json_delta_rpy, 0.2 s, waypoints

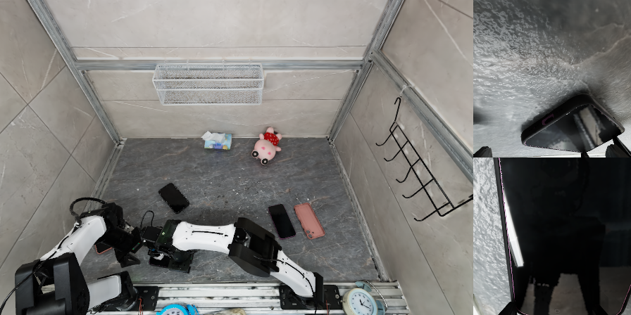R 111 120 24, -3 -1 -100, 99 -14 -2, 48. L 139 268 43, -7 -45 -89, 67 -69 29, 80. Camera -117 -57 888, 64 -1 -77, -1 -100 0

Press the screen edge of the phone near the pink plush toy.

{"right": {"position": {"x": 6.7, "y": -1.9, "z": -0.8}, "rotation": {"roll": -0.1, "pitch": -1.4, "yaw": -0.7}, "grip": 0.51}, "left": {"position": {"x": 0.8, "y": 2.9, "z": 2.4}, "rotation": {"roll": 3.9, "pitch": 5.8, "yaw": 14.3}, "grip": 1.00}}
